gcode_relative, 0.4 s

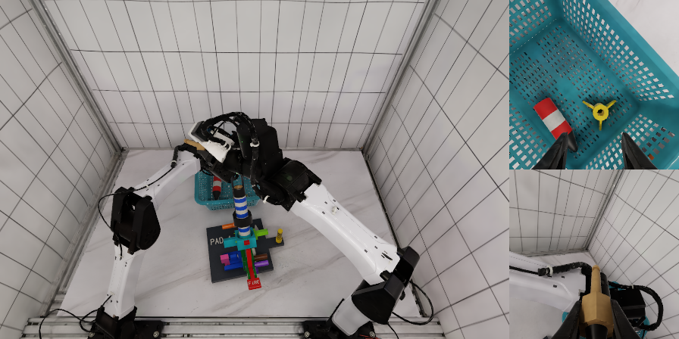R 323 55 440, 59 76 -25, 79 -48 38, 26. L 486 27 143, 38 -31 -87, -56 -83 5, 48. Camera -123 -60 886, 65 0 -76, 0 -100 0

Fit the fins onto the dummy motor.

T1 G91 G1 X-1.5 Y-1.0 Z0.6 A0.0 B0.0 C0.0 S14.1
T2 G91 G1 X-4.2 Y-8.1 Z-17.0 A1.8 B2.0 C-0.2 S48.3
